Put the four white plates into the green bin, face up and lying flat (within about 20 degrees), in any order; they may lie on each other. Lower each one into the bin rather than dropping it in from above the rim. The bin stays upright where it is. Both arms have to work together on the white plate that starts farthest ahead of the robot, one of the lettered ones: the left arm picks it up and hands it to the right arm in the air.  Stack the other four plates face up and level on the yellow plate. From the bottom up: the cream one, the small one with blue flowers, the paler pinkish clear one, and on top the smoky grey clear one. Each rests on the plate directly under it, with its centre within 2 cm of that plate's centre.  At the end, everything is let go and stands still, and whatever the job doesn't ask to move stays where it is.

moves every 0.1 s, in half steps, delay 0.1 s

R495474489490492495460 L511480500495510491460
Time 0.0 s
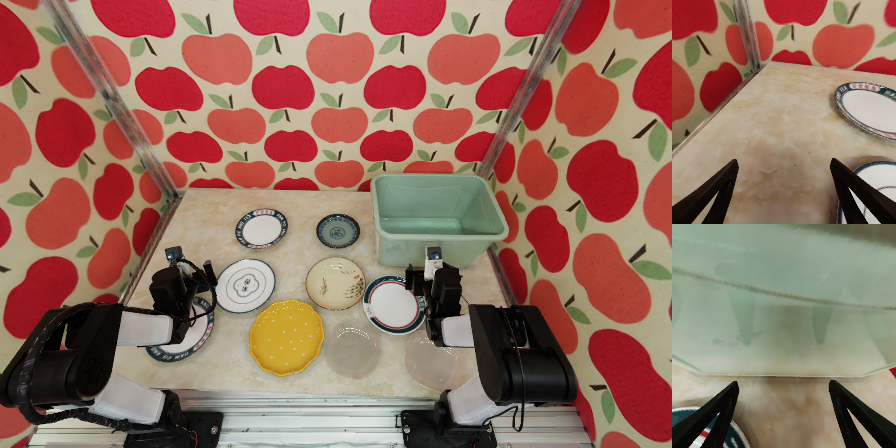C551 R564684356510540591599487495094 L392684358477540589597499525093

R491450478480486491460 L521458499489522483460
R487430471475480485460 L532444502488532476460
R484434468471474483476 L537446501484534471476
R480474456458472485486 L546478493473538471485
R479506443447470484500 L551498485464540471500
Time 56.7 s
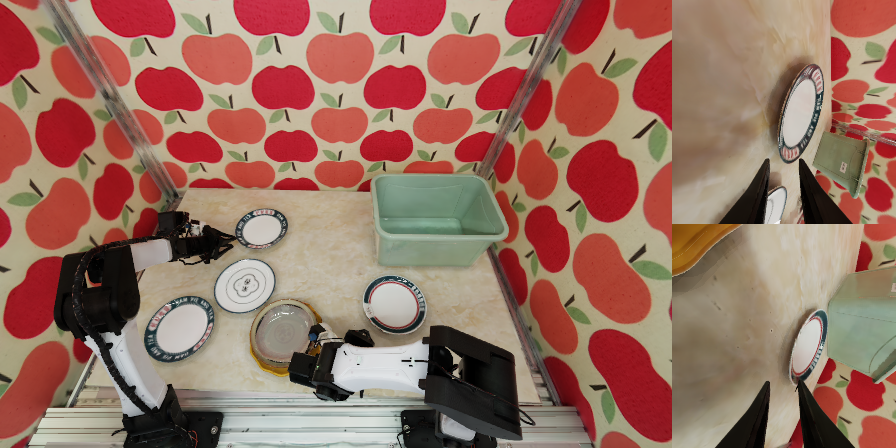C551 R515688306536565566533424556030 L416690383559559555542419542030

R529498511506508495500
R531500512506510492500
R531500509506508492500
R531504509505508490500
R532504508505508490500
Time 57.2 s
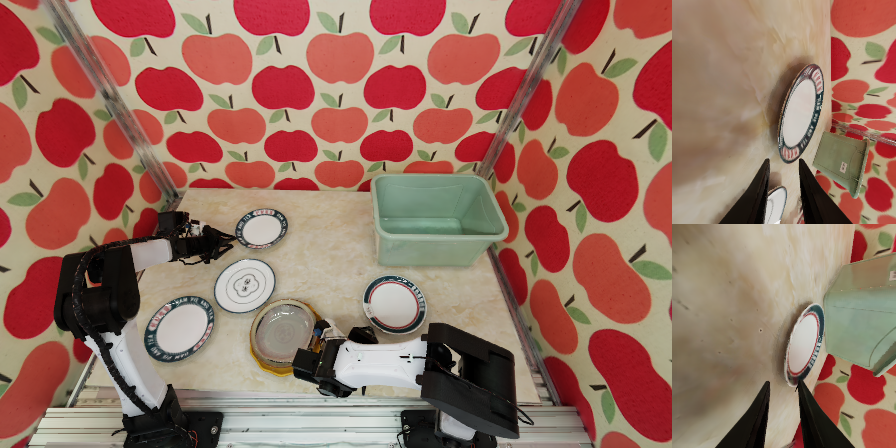C551 R518689308539563567536422551030 L416690383559559555542419542030

R532504508505508490500
R527502505503506492500
R521500502500504492500
R517498501500502492500
R516498502500502492500
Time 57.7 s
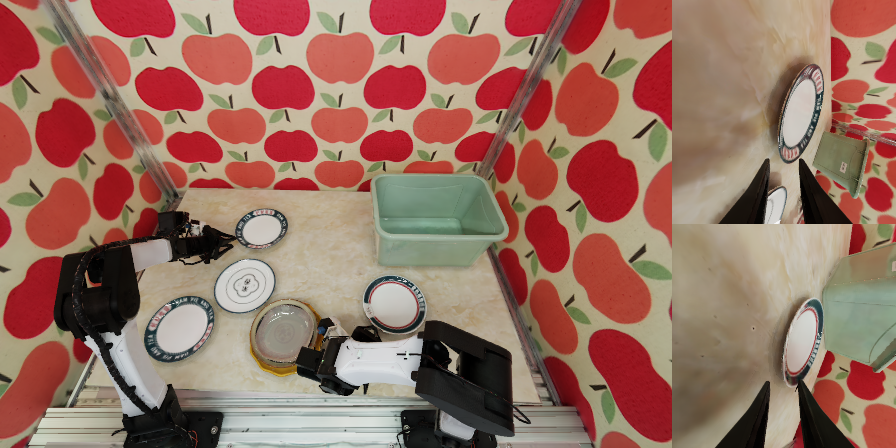C551 R520689309542561567536421549030 L416690383559559555542419542030

R517498501500502492500
R517498501499502493500
R514498500499502493500
R513498499499502493500
R510498499
R506498497
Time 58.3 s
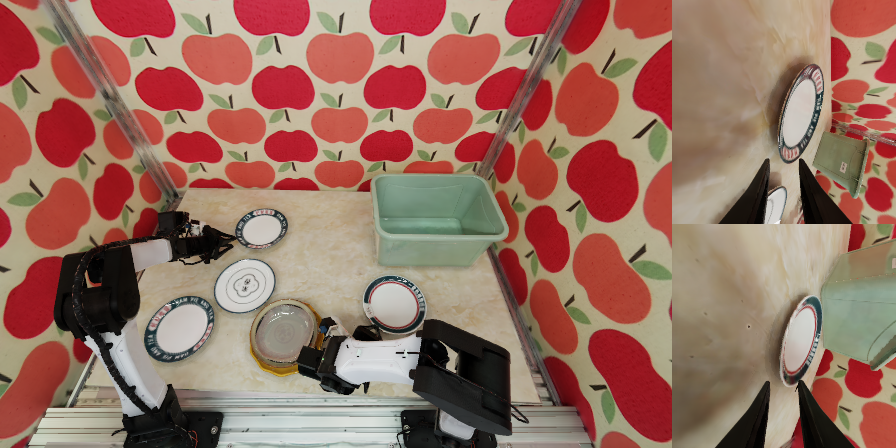C551 R522689309544560567535420548030 L416690383559559555542419542030

hold
hold
hold
hold
hold
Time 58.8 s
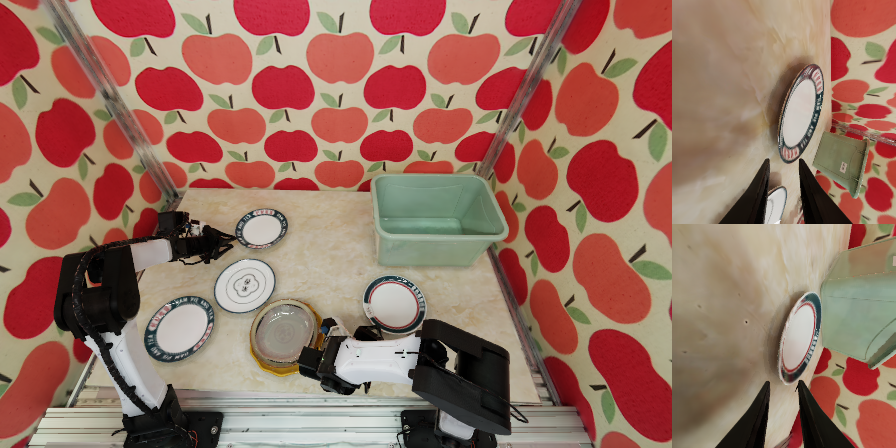C551 R522689309545559567534419548030 L416690383559559555542419542030

R508514512
R519530523
R526540533
R519540537
R502530537503492506494
R492524532503492506494
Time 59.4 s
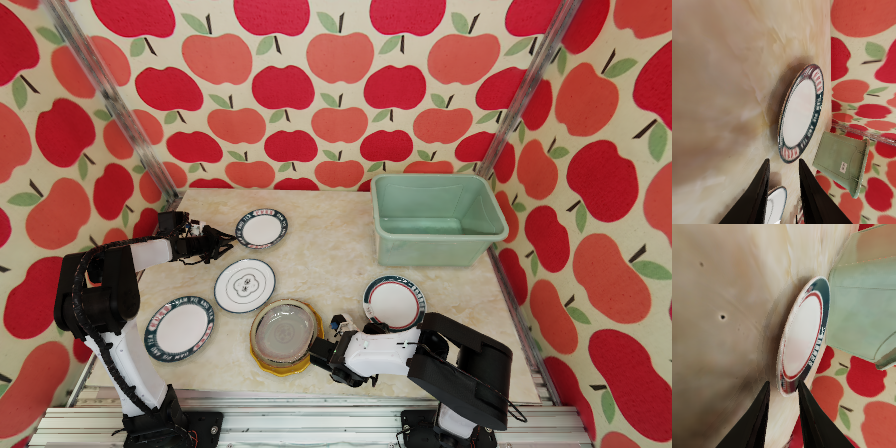C551 R529695312549559565534419548029 L416690383559559555542419542030

R488514522503492506500
R485506517503494506500
R487504509501494504500
R489504505500496506500
R490504504
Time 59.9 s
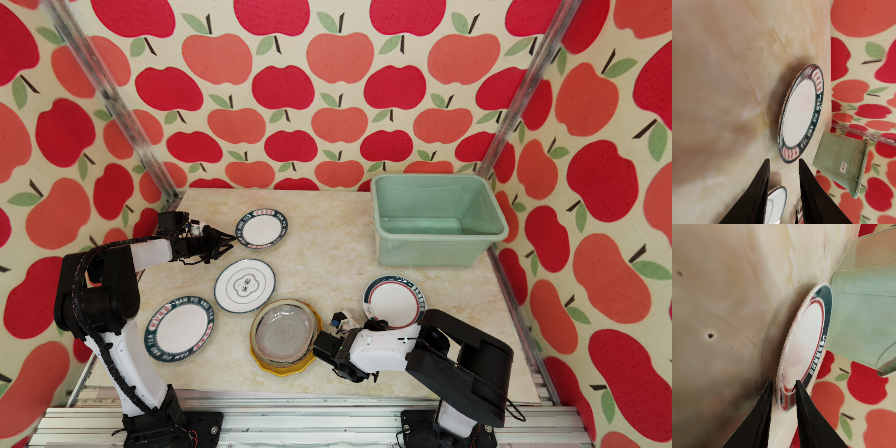C551 R529696315547558566532419549025 L416689383559559555542419542030

R491506503
R493506504500498506476
R493506501500500506476
R494500500498500504493
R494502497496500504500
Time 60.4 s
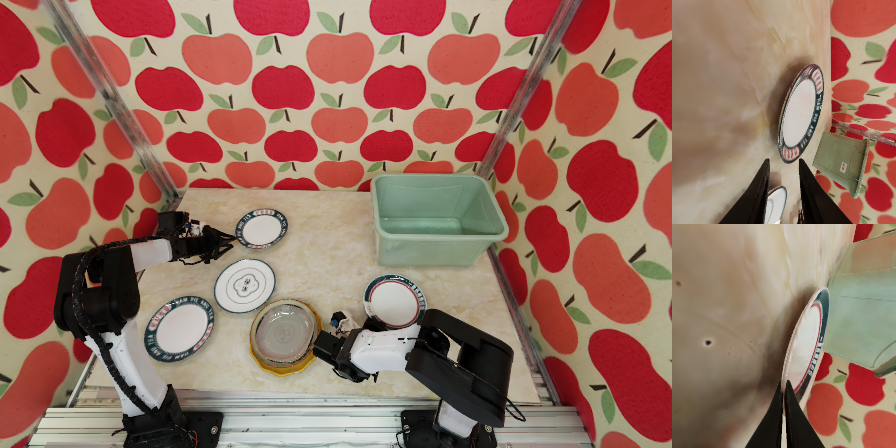C551 R529696316546557568531418547004 L416689383559559555542419542030

R494484497498500504500
R496468496500500503500
R496440496501500501497
R496416498504502499497
R499424501507502496498
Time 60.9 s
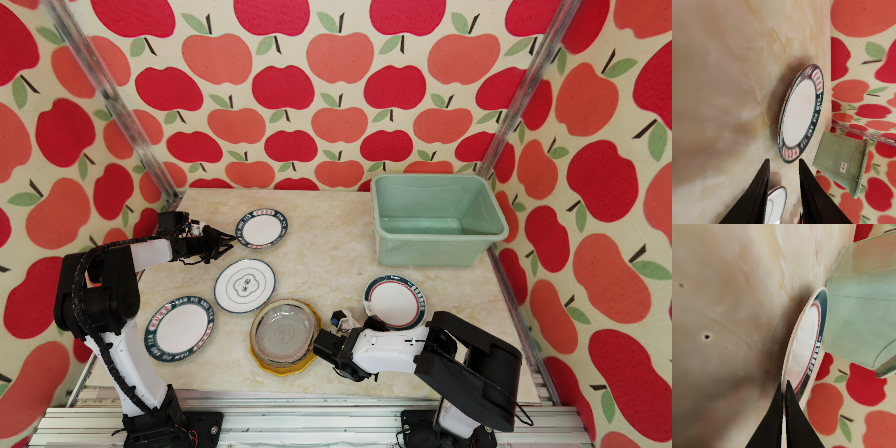C551 R528693316545559567533419548004 L416689383559559555542419542030

R503446500506502495498
R510470496506500492498
R509476497506500492498
R503478500507500496498
R501478501507500496498
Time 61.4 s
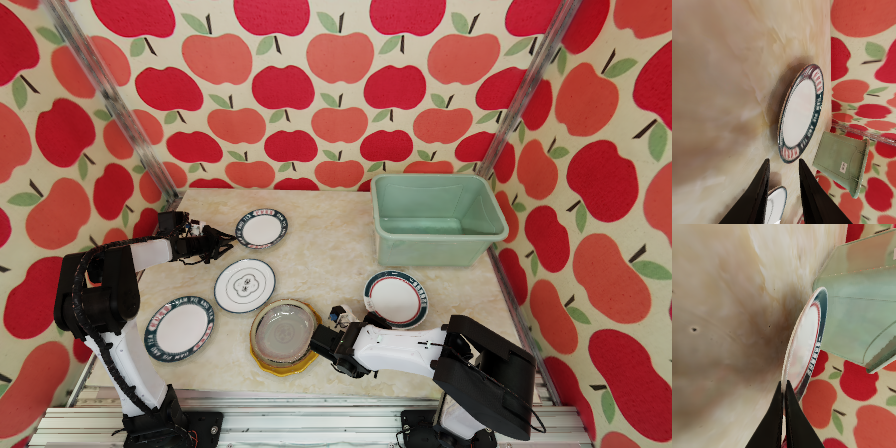C551 R528688315546559567533419548004 L416689383559559555542419542030

R501478504509500497498
R498480507507500499498
R498482507508498500498
R498488507507498499498
R498494504
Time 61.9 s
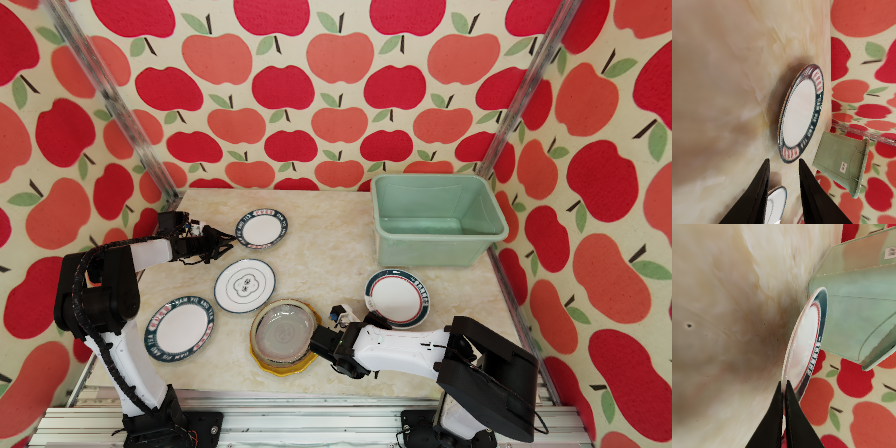C551 R528685315547557568533418546004 L416689383559559555542419542030

hold
hold
hold
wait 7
R511490498507512504498 L510514510
R521478496517524509498 L519528518
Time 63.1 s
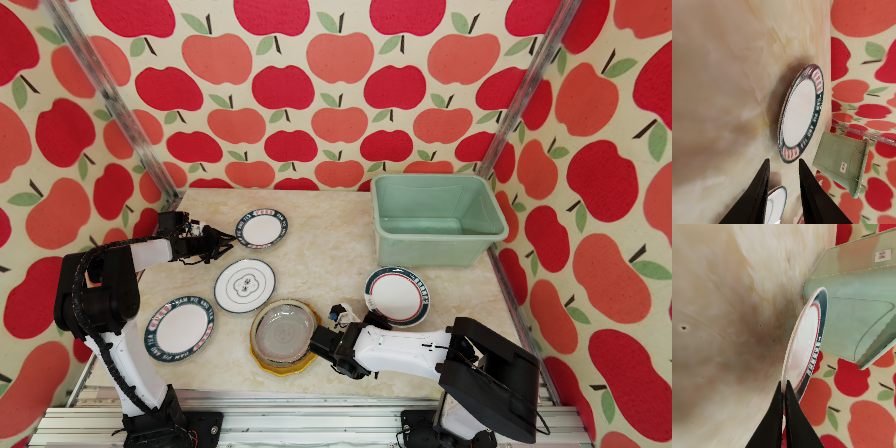C551 R528685316547555569533417545004 L416689383559559555542419542030

R528466495524534513498 L523536528
R533458497529538514498 L529546531500498500500
R538452497532540514498 L523548530497496500495
R544450497534542512498 L516542526497496500495
R548446499536542512498 L505530523
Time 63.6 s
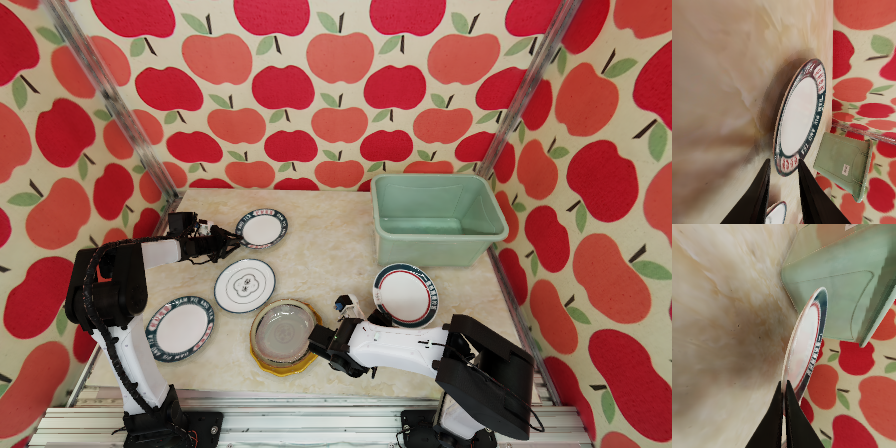C551 R531679316554550568548416525004 L420693386560558555542419540027

R551442502536542510498 L499524517
R556434507538540508498 L498522513
R558428515541538506498 L498524510
R559422527534532501498 L498524510
R555418536530524497498 L500524508
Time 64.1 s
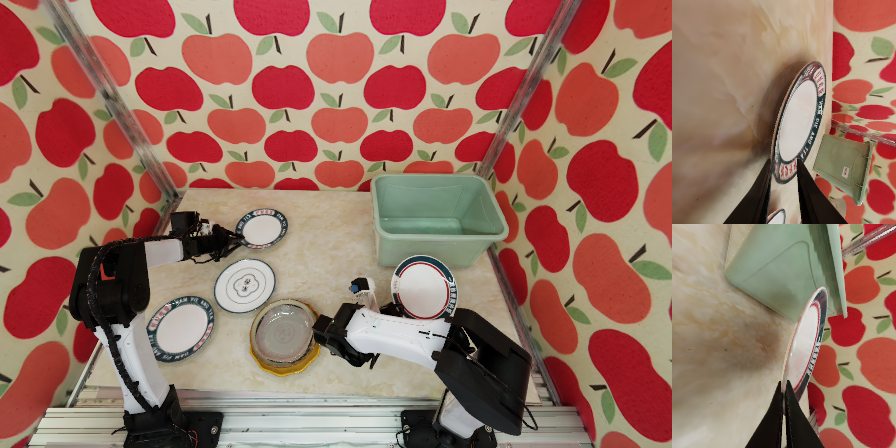C551 R538669318566541563558419491004 L421693388560558556541418540025

R551418543524518494498 L500522506
R545418548513512491498 L501516501
R539418554505510487498 L501506501
R536418559499508484498
R527436546496504484498
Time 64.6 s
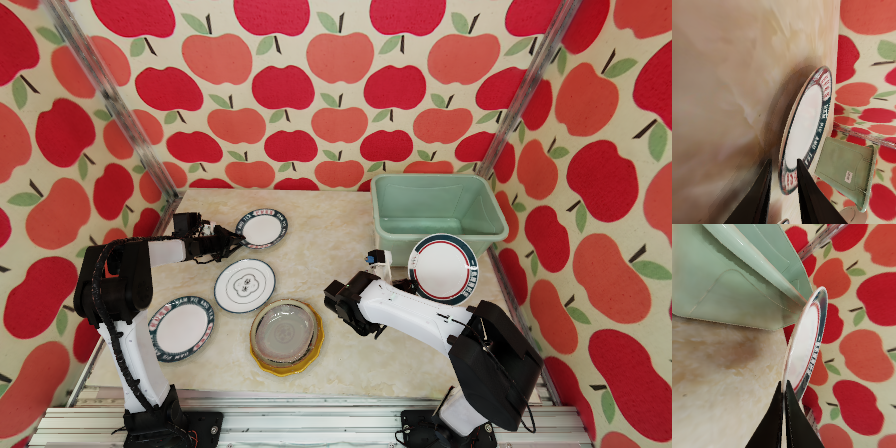C551 R546657328575532558555421474004 L421696389559558556541419541025

R524444549489502486498 L500504500500500500475
R524448555485500487498 L501504499500500500475
R525446564483502488498 L501500499500500500492
R523448569481500488498 L497502494
R519454570476498489498 L497484494499500499500
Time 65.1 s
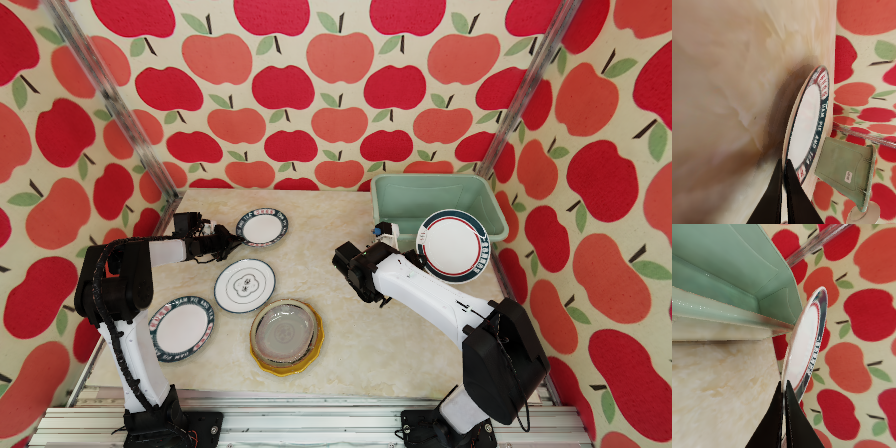C551 R550648338578531554550417476004 L421695389559558557542418540005

R516462573475498491498 L500468494500500497500
R517468574473498495498 L499438493503500494497
R517474574473498498498 L499410493504500493497
R516484573473496503498 L499412493504500493497
R515488574473496506498 L500420500509500495497
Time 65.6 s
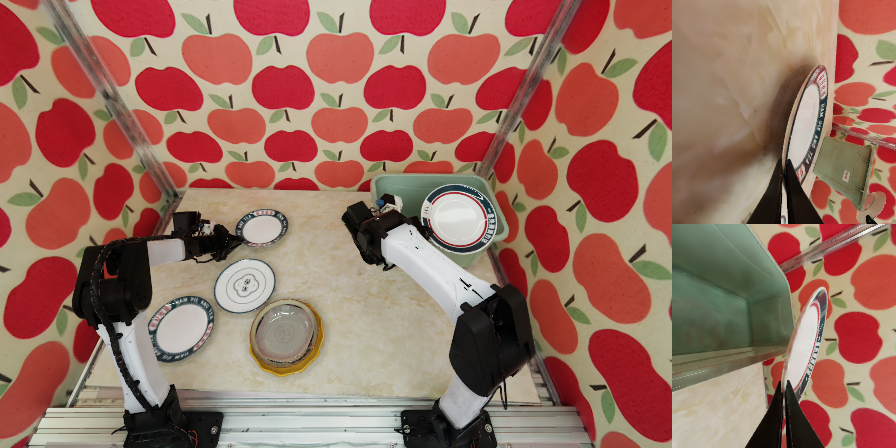C551 R555638353582532547542410488004 L421694388559559555540419543005

R513496575473496506498 L501430507513502496497
R513498575476496506498 L501436510513502496497
R510504548480496505498 L500436511516502496497
R510508543480496505498 L498434513516502496497
R509506538483496505498 L501436513517504498497
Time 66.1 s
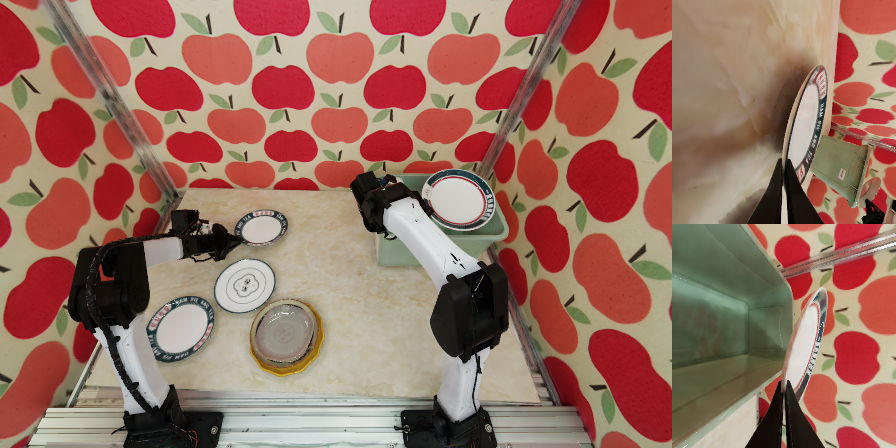C551 R558637366583537542541409499004 L421692387559559555539420545004

R511504544487498507498 L502450511514504498497
R509506530490498507498 L501472504509504497497
R508508526491498505498 L501496499
R505506523493498507498 L500508497
R506504527496500507498 L499508499
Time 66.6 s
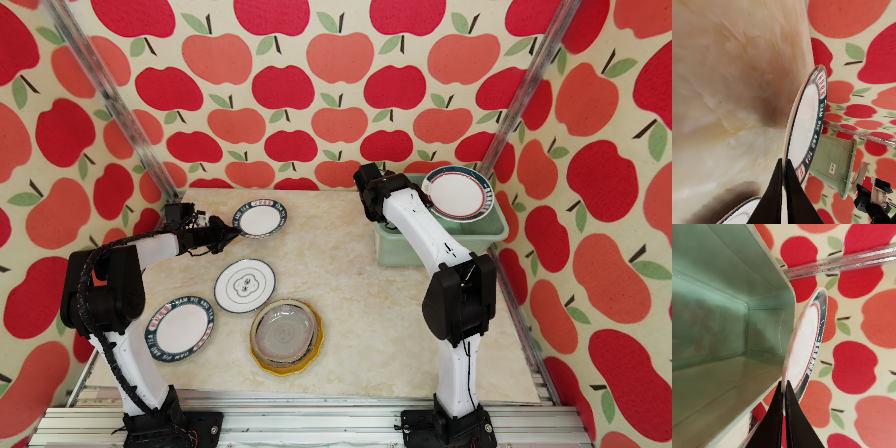C551 R560638372583538540540408506004 L422683389560555558539416539004

R508504526496500507498 L499510499
R509506522496500507498 L499510499
R508506520496500507498 L500510500
R508504520497500506498 L501510499
R505504517498500507498 L501510499
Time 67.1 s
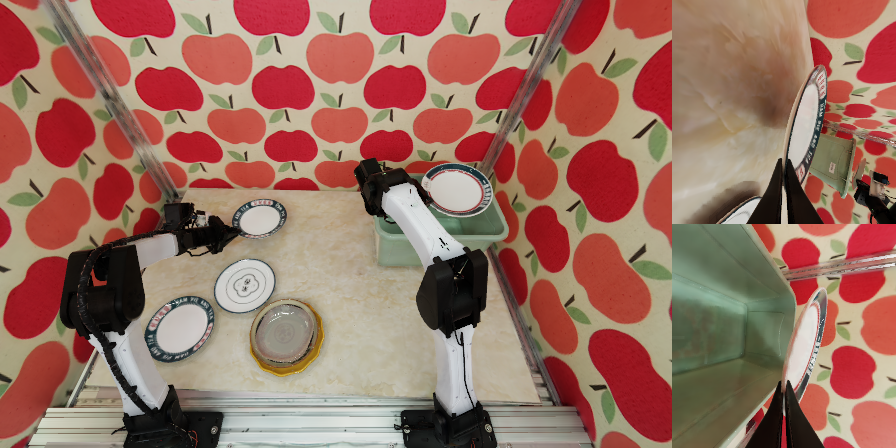C551 R561638376584539538539408508004 L421683389561554558539416538004

R505504511498500507498 L501510499
R504502507500498508498 L500510497
R505500506500498508498 L500510497
R505500506503500509498 L500510497
R504500504503500509498 L500510497
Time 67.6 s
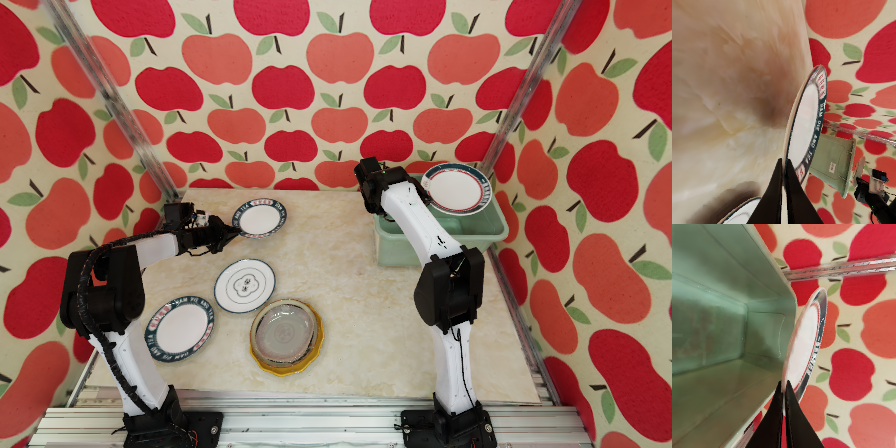C551 R561639377584539537538408510004 L421683389561554558539416537004

R503498506503500509498 L500510497
R500496506504498507498 L500508497
R497496506504498504498 L501508499
R497498503 L500506500
L500504500
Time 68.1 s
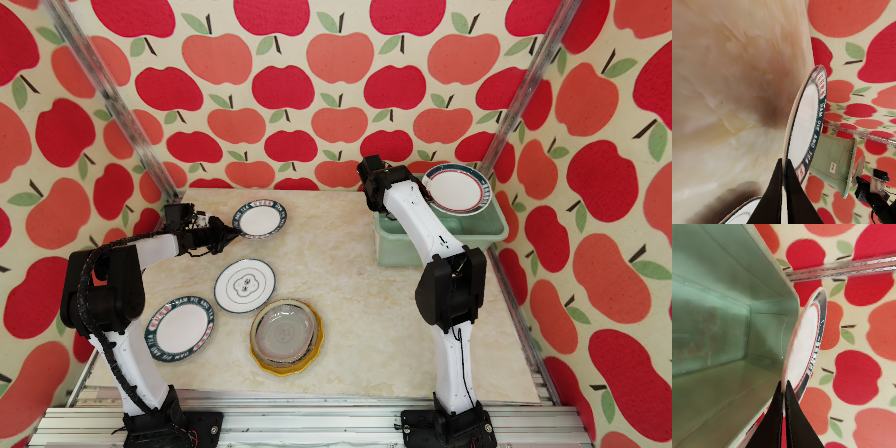C551 R561639378583542538541409510004 L421684389561555558539416538004

R500496497
R500496497
R502496496
R502494496
R502494496
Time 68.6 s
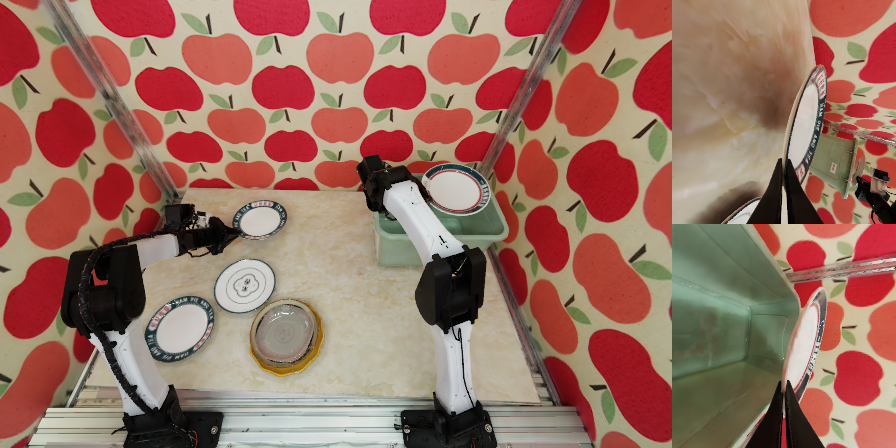C551 R561640378583542538541409510004 L421684389561555558539416538004

R500490497
R500490497
R500490497
R500490497
R500494497
hold
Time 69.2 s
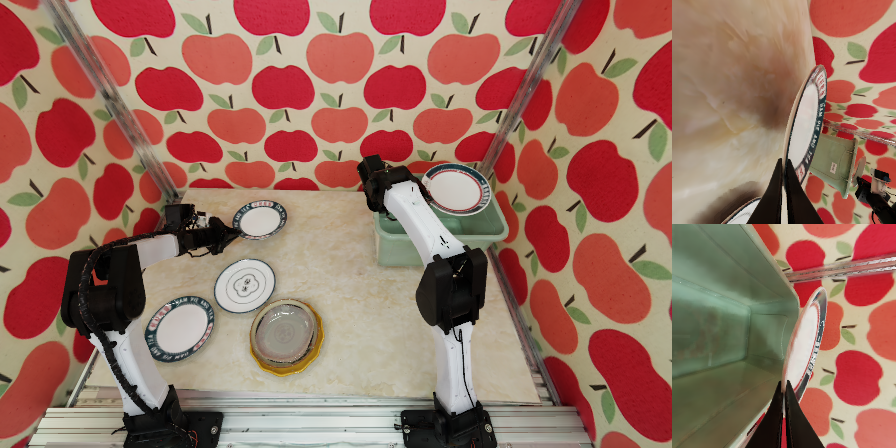C551 R561639378583542538541409509004 L421684389561555558539416538004

hold
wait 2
R504532507494506511498 L512490492500504500497
R508562512488512522498 L523482484500510500497
R508574514485512525498 L526480481500512500497
R509608516476512528498 L535472476499514499497
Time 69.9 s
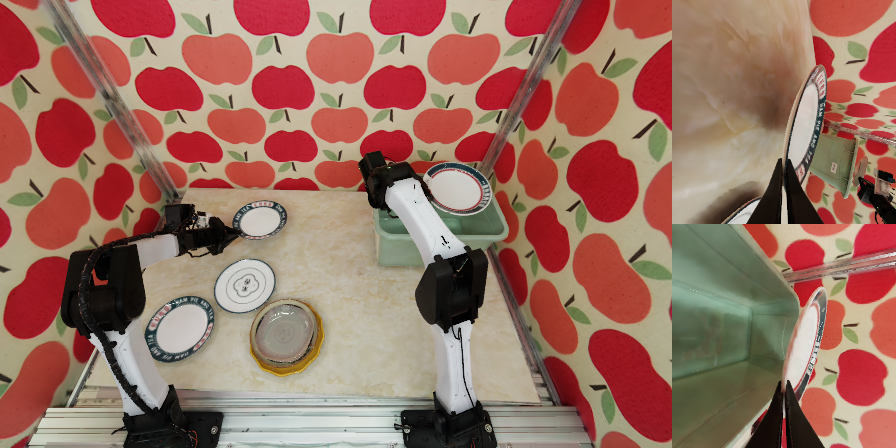C551 R562638379581545537546412507004 L422685388561555557540417538004

R510632510471508530498 L543460470501518499497
R504624510474506530498 L543454470503518497497
R503624509474500530498 L543444470504520496497
R503628509474496530498 L542440469504520496497
R501628510474492527498 L541444470504518496497
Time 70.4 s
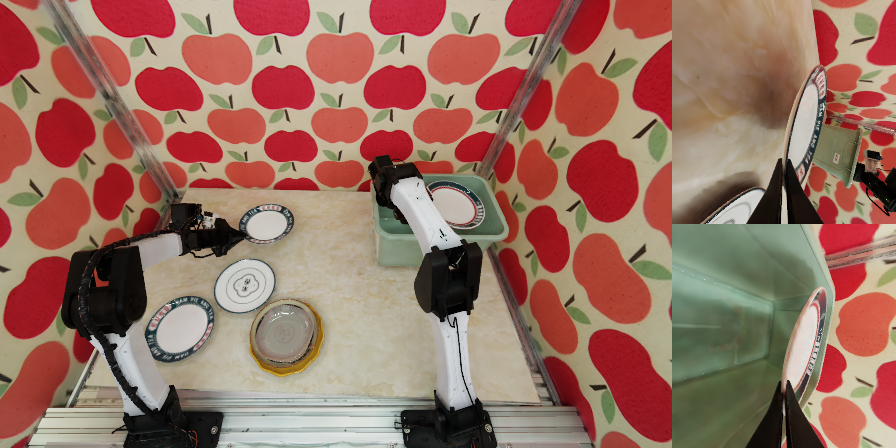C551 R565654380574561528560421513004 L427683385565556551543417536004

R501622513476488528498 L545442469504520496497
R502618517481486526498 L551436466506522497497
R498594516485486522498 L541442470504520496497
R497578517489488521498 L543436470504520496497
R495568518492488518498 L545432469506522495497
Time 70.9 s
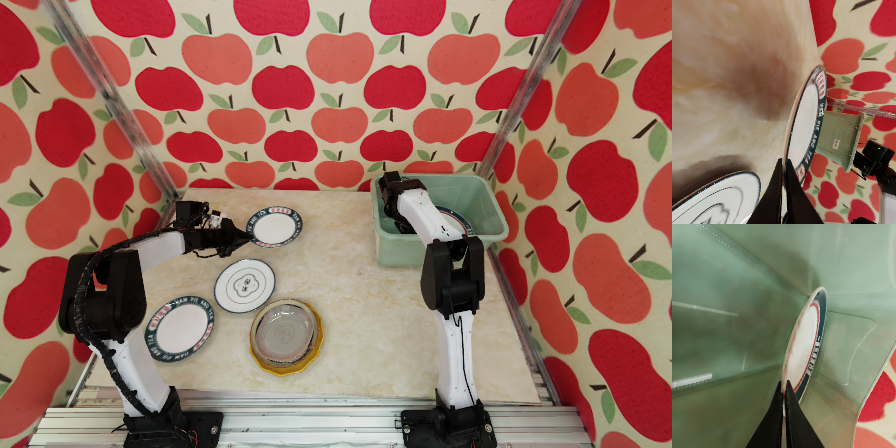C551 R568673379565573521568432526004 L434680380570556544546417532004

R495564515494490517498 L551426466507524496497
R498564510491490514498 L558422462507526496497
R496554507491492514540 L559420461506526495497
R491546505493494512540 L557422458506526495497
R487544501490494512533 L554426458504526493497
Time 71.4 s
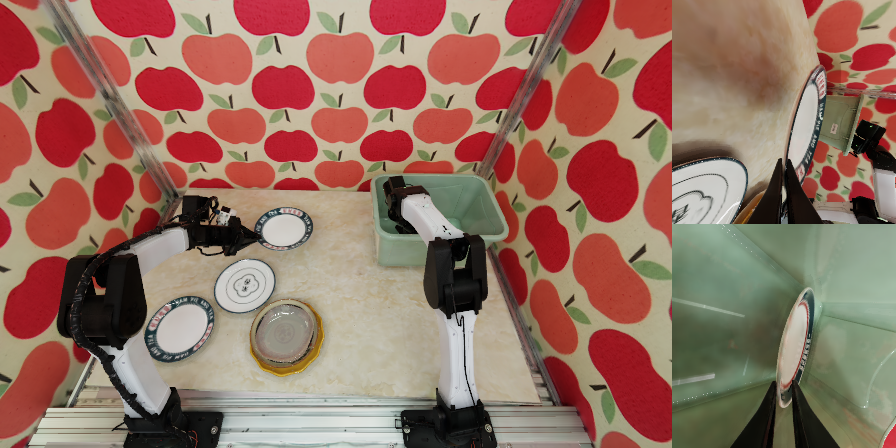C551 R568679381560577522571436530030 L442674375575556536549417526004

R485546495490496512508 L552426456504526493497
R480542491487496512500 L554426458506526495497
R476538487485496514500 L552424456506526495497
R473506489491500505481 L552424456506526495497
R473476489496506498481 L550426456504524493497
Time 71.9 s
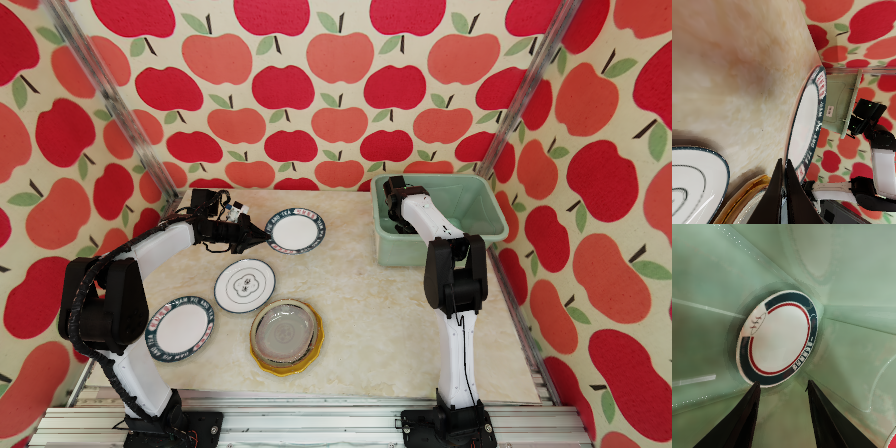C551 R568680381559578523571437531045 L451667370579555527552416517004

R476470492500506497490 L537436463503520494497
R480456494505508490500 L534438463503518494497
R488456487502510484500 L532440464503516494497
R492436488506512480500 L535438464503518494497
R490428490511510479500 L529442467503514494497
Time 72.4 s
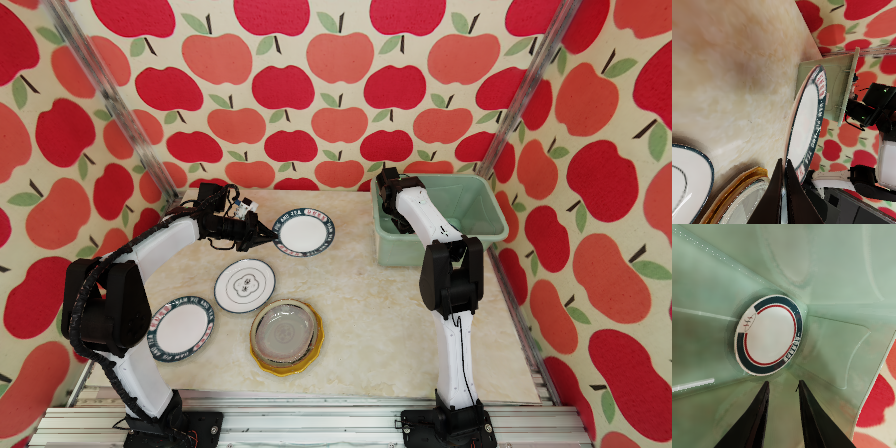C551 R564668382564572526568431523031 L457662367581555520554416512004

R492434486508510476500 L519446474503512494497
R494438481506508475500 L511456476502508493497
R491434481508504473500 L506458480502506493497
R491446478505500473500 L508458482502506493497
R489452477502496476500 L508458482502506493497
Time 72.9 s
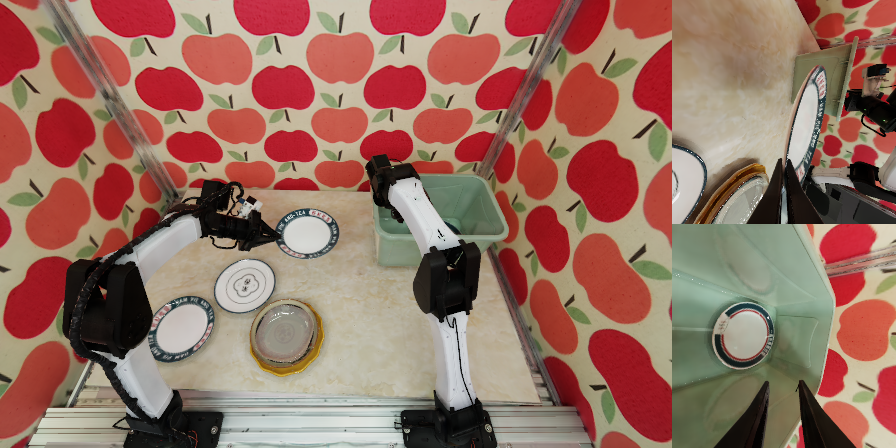C551 R562651382575558532558419512031 L460660365582555517554416509004

R494458481502496482500 L508462485502504493497
R496464484502496484500 L506470489503504494497
R496474487499496484500 L504486493
R493486490498494486500
R492490494499494487500 L501508501
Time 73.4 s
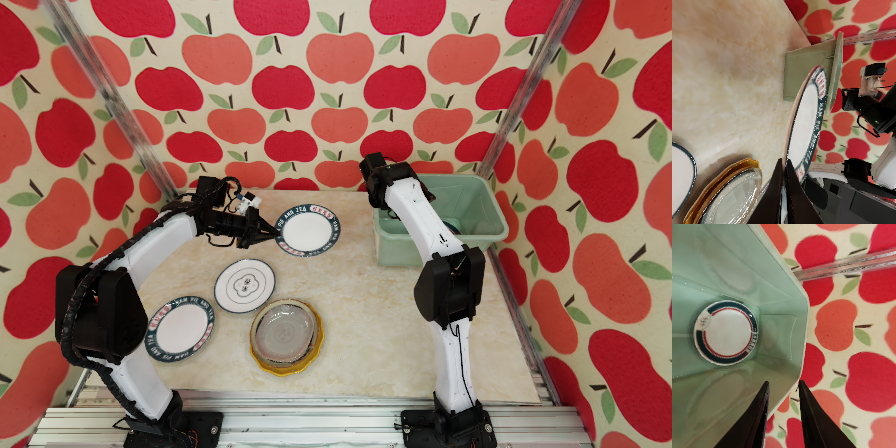C551 R561641379580548536548413509031 L460654363584552516551414506004

R492492497499494490500 L501510501
R492488500500494492500 L500508503
R492488500500494492500 L500508503
R490492498500494492500 L500508503
R492496500500496494500 L500508503
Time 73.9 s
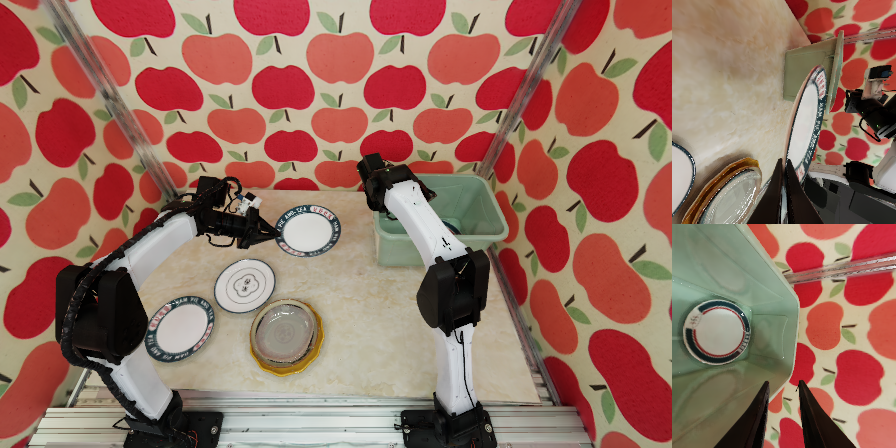C551 R561638377581543539543410509031 L461654363584552516551414507004

R491502503 L500508503
R493508504 L500508503
R493512504 L500508503
R493512504 L500508503
R493512504 L500508503
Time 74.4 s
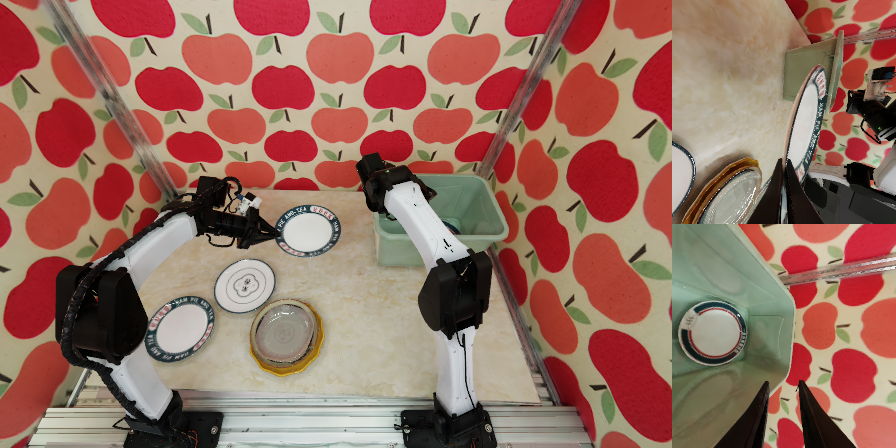C551 R560636377582541541541409508031 L461654363584552516551414506004

R494512503 L500508503
R496512504 L500506503
R497512503 L500504503
R497512503
R499510501
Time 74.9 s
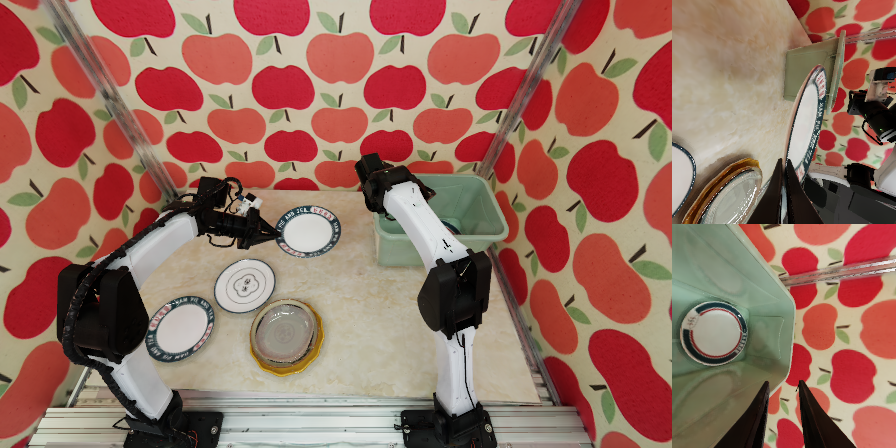C551 R560636377582541541541409508031 L461655363584552516551414507004

R499510501
R500510503
R500508503
R499508501
R499508501
R499508501
R500508503
R500508503
R499506501
R499504501
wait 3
R478498488499486501519
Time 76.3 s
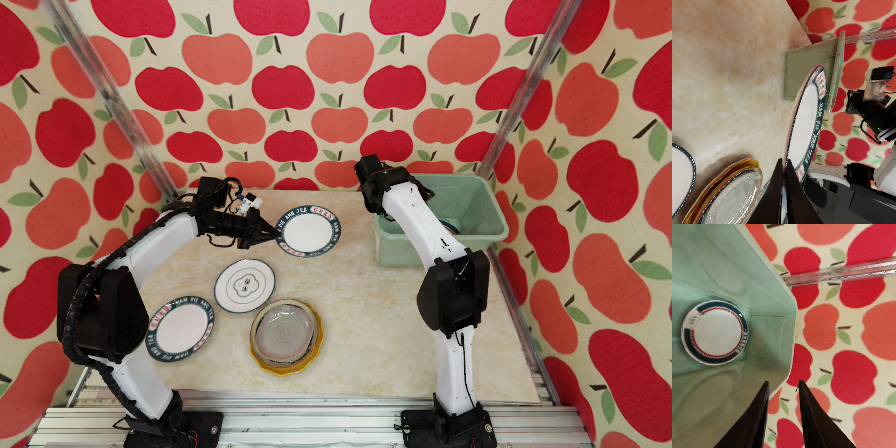C551 R559637377582541541541409509031 L461655363584552516551414507004

R458498476496472501519
R439490464497462503510
R430458464508456509500
R430442469514456512500
R433448472511456512500
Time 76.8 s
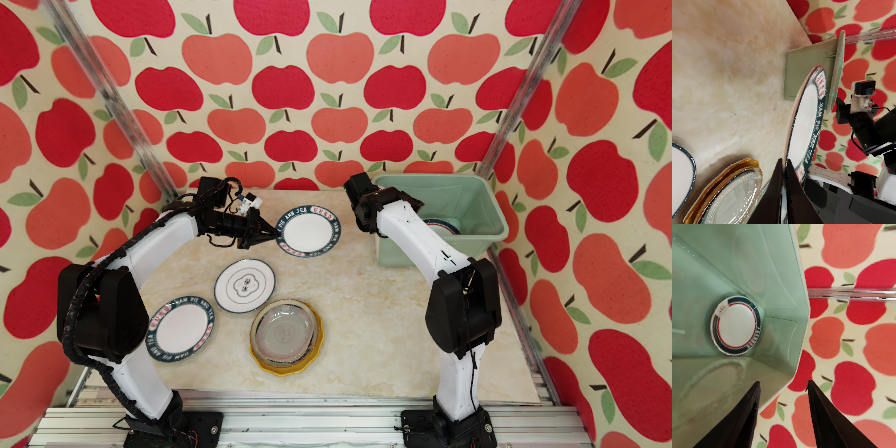C551 R551643371574543551535410525050 L461655363584552516551415507004

R432462474508454509500
R429472474505454509500
R429474471505452509500
R427468472507452510500
R427468469507452510500
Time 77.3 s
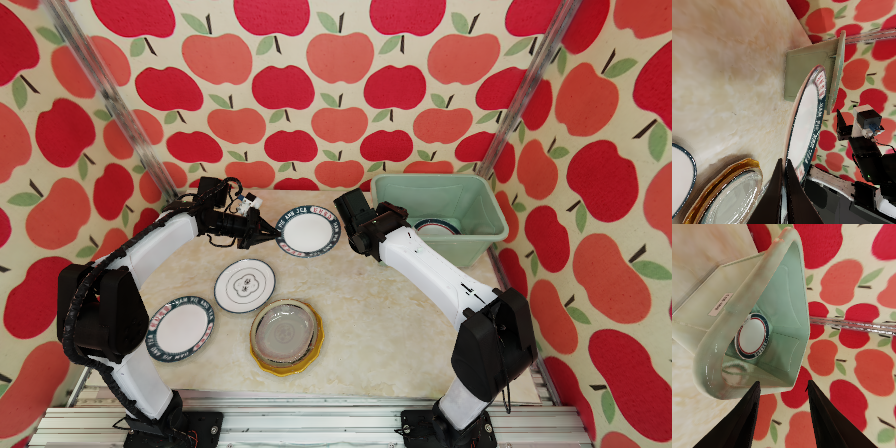C551 R538642363556546569529411536050 L461655363584552516552415507004

R426470471505452509500
R426476471505452509500
R426482471505452509500
R425484469507452507500
R422482469507452507500
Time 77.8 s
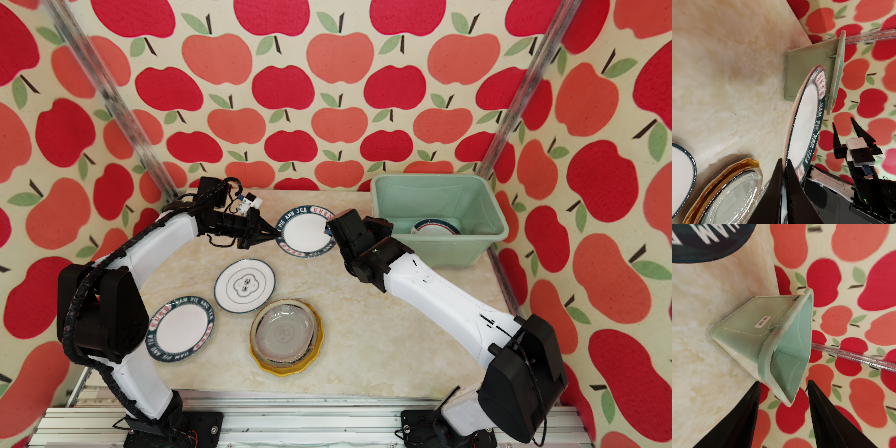C551 R525643355534549580517413546050 L461655363584552516552415507004

R422482469507452510500
R423482471507454510500
R425482469507454510500
R422484469507452510500
R420484468508452512500
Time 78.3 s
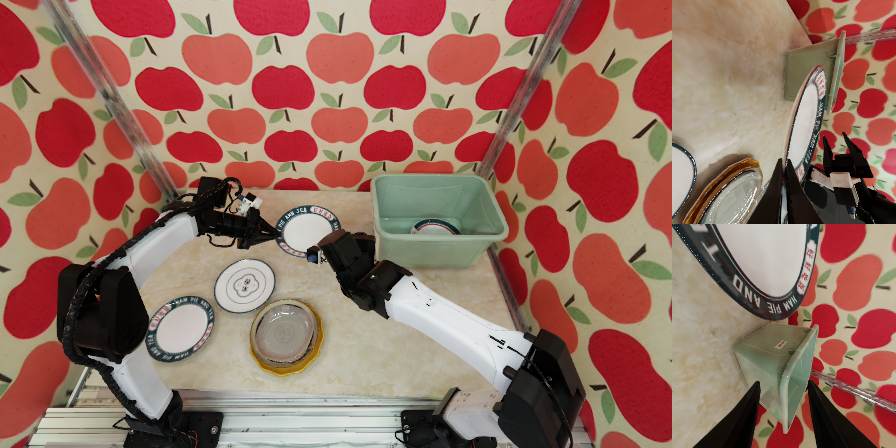C551 R512647348512552585502415552050 L461655363584552516552415507004

R419482469508452512500
R438474481509466513500
R442472485509468513500
R447470487509470513500
R447474484509470513500
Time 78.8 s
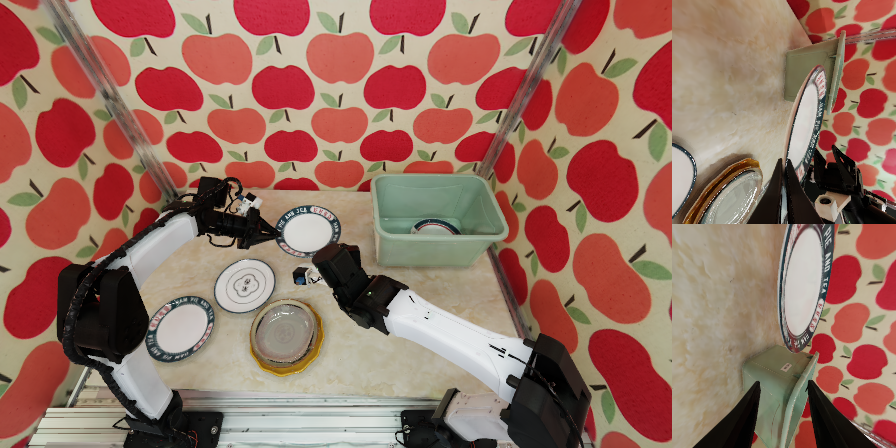C551 R501651343493554584490416553050 L461655363584552516552415507004

R458470487509476513500
R461468490509478513500
R465466492509480513500
R465466492511482514500
R465468492509482513500
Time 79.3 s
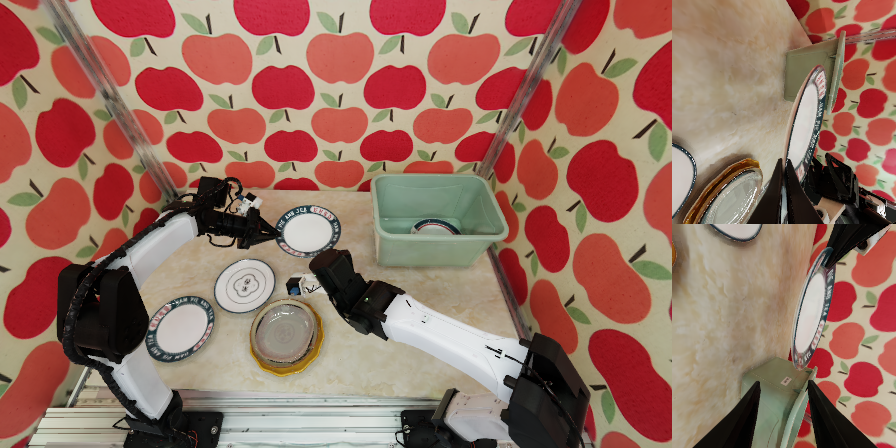C551 R495653341483554582484416552050 L461655363584552516552415507004

R468468492509484513500
R468466495508484514500
R469470493508484514500
R473470495507486513500
R477470496508490512500
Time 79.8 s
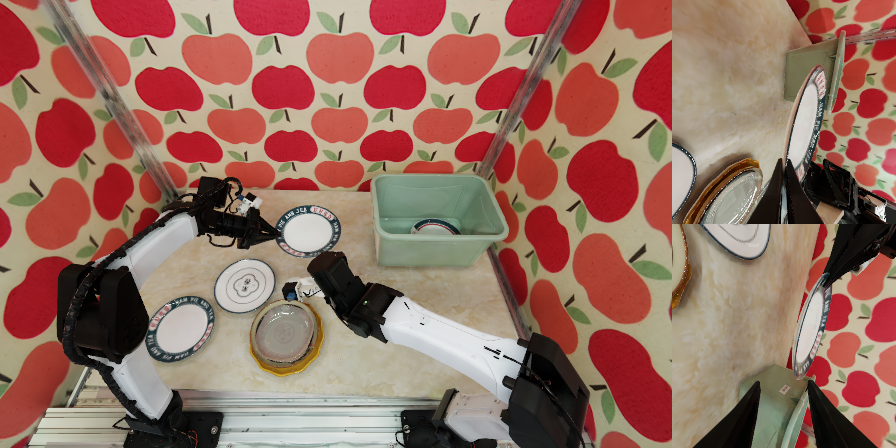C551 R492653339477554581481416551050 L461655363584552516552415507004

R482468498508492512500
R483468499508494512500
R484468501508494512500
R487468501508494512500
R490472501508496512500
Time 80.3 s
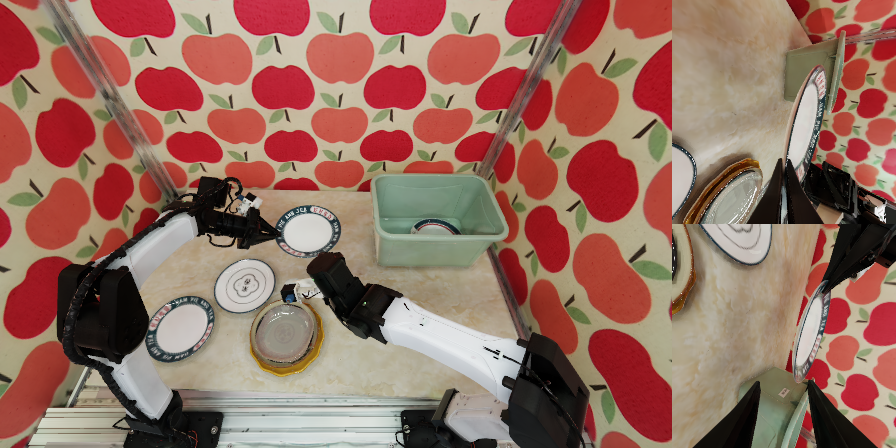C551 R490653339475554581480416550050 L461655363584552516552415507004

R494476500505498509500
R497482500504498507500
R499490499
R500496500
hold
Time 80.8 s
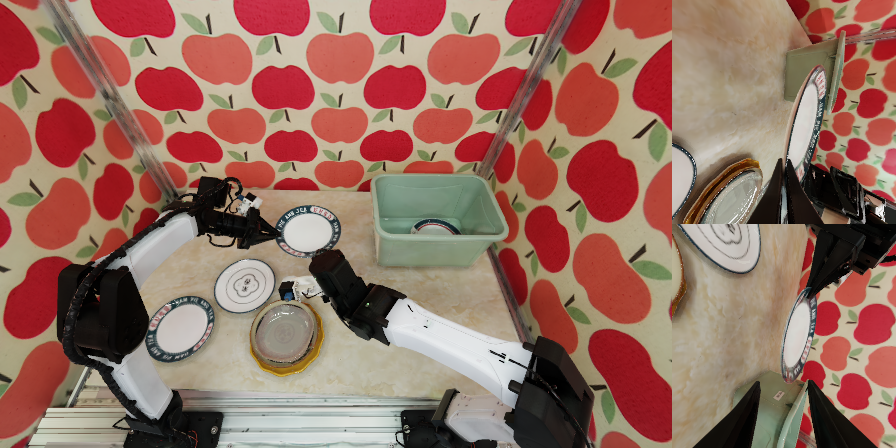C551 R489649339471550582484413547050 L461655363584552516552415507004

hold
R503504500
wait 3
R495510515
R489518527
R485520531
R482524533
R482518533
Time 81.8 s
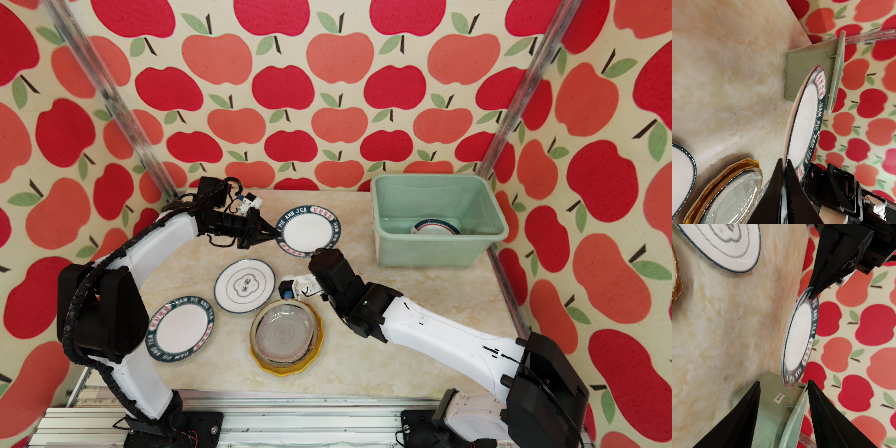C551 R488652341471550581483414547050 L461655363584552516552415507004

R482508531
R482502531
R482496528
R482494528504500504491
R483496529504502504491
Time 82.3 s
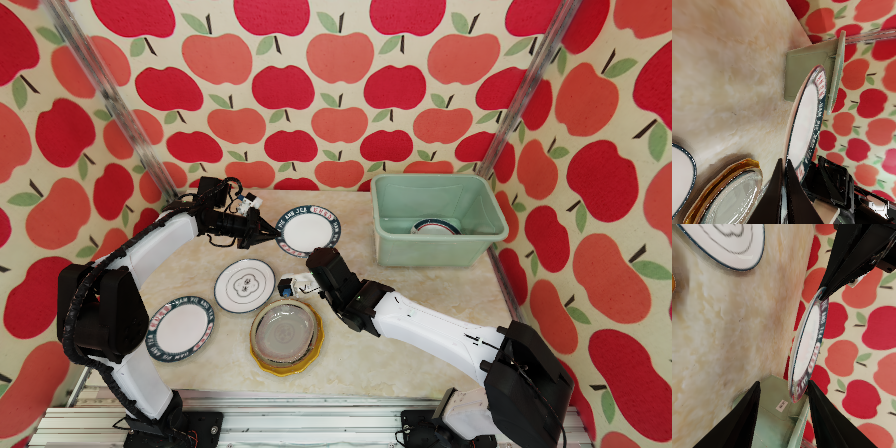C551 R487655344471551581482414548048 L461655363584552516552415507004

R485498528503502503494
R487498524
R490494518
R491492517
R490492515
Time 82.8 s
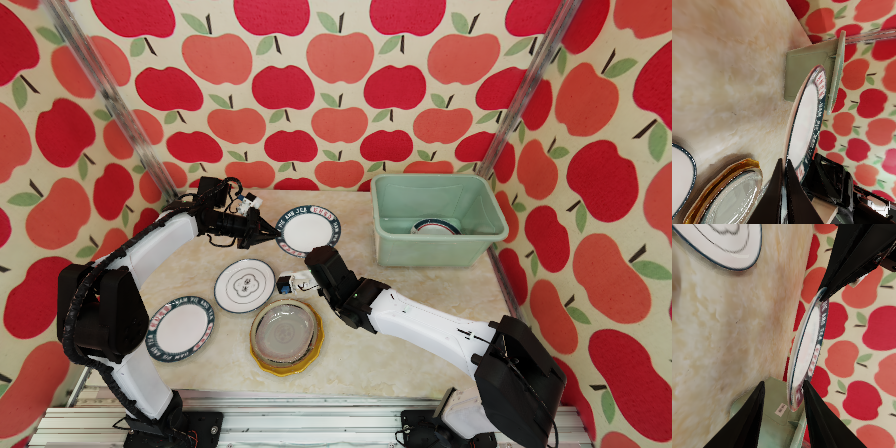C551 R486656346471551581483414548041 L461655363584552516552415507004

R490492515
R493494512
R496500507501500501460
R500502503500500500460
R500502500500500500484
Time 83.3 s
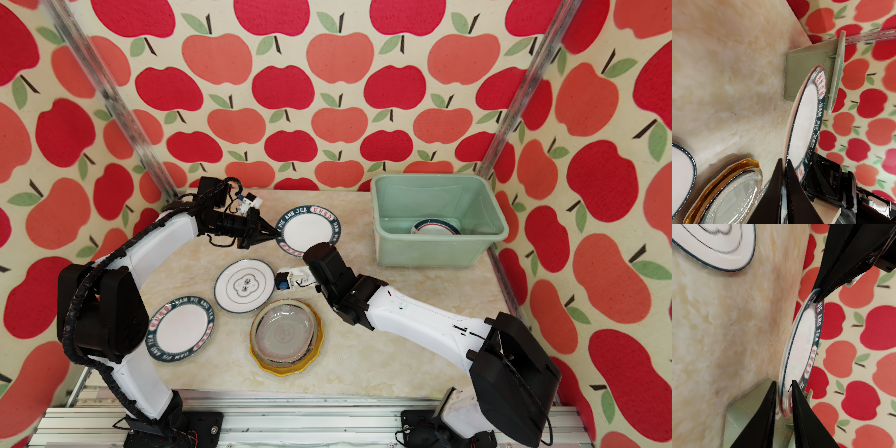C551 R485655348471550582484413547011 L461655363584552516552415507004

hold
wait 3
R496486504504500504497 L496512498496498504517
R493470510508500509497 L494520497494496505517
R491454514512502513497 L487526495491496508523
R490436518518504519497 L480530494488494511511
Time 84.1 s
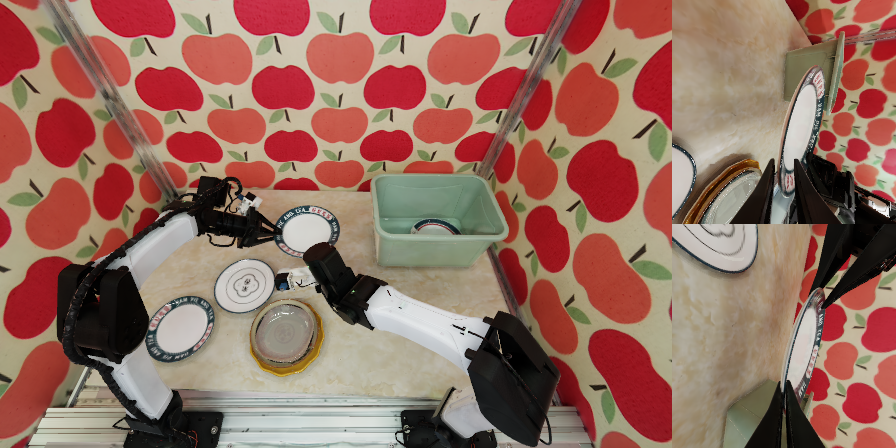C551 R485656348470550581483413547004 L461655363584552516551415507022

R491436517518504519497 L468526492488494511506
R492440515515504516497 L455518490490494512500
R511438520517512512497 L442504488491496511500
R529434525518520510497 L431490488493496510500
R547430530520526506497 L429502471494490508500
